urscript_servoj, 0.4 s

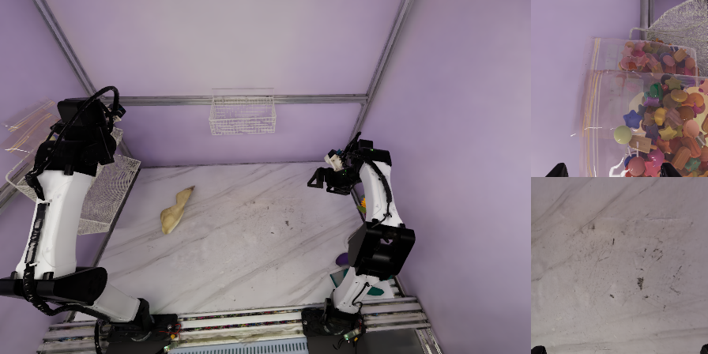R joints -14 101 104 -79 -35 -11, 377 -289 250, 33 51 -79, 13 -86 -50, 92. L joints -2 91 122 -53 -53 59, 370 421 497, 59 77 -22, 5 -31 -95, 54. Camera -116 -64 842, 67 -3 -74, -3 -100 2
servoj([-0.2461, 1.7550, 1.8236, -1.3829, -0.6114, -0.1924]) # right
rq_move(0) # right
servoj([-0.0416, 1.5838, 2.1338, -0.9247, -0.9211, 1.0320]) # left
rq_move(106) # left

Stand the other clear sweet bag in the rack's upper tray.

servoj([-0.1926, 1.3413, 1.7563, -0.7883, -1.0096, 1.0917]) # left
rq_move(43) # left
